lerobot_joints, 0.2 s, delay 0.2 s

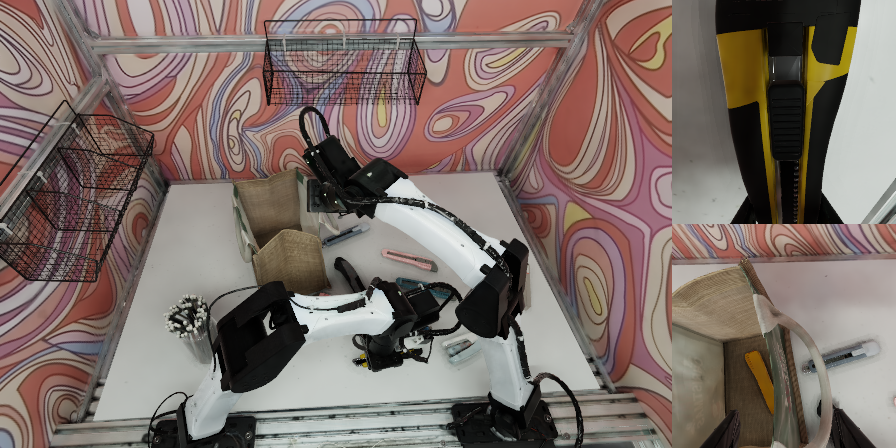R joints 45 121 127 -56 17 35, 420 46 259, 64 24 -73, 13 -97 -20, 58. L joints -69 121 89 -60 0 11, 137 -55 32, -2 4 -100, -98 -18 1, 34. Camera -110 46 827, 62 -3 -78, -5 -100 0
{"right_j1.pos": 45.4, "right_j2.pos": 120.5, "right_j3.pos": 126.8, "right_j4.pos": -56.0, "right_j5.pos": 16.7, "right_j6.pos": 35.4, "right_grip.pos": 63, "left_j1.pos": -68.8, "left_j2.pos": 120.7, "left_j3.pos": 89.0, "left_j4.pos": -60.4, "left_j5.pos": -0.3, "left_j6.pos": 10.8, "left_grip.pos": 37}

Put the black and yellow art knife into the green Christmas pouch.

{"right_j1.pos": 43.7, "right_j2.pos": 118.1, "right_j3.pos": 131.3, "right_j4.pos": -65.7, "right_j5.pos": 13.2, "right_j6.pos": 31.1, "right_grip.pos": 63, "left_j1.pos": -66.3, "left_j2.pos": 104.1, "left_j3.pos": 81.6, "left_j4.pos": -62.4, "left_j5.pos": -0.3, "left_j6.pos": 7.6, "left_grip.pos": 26}
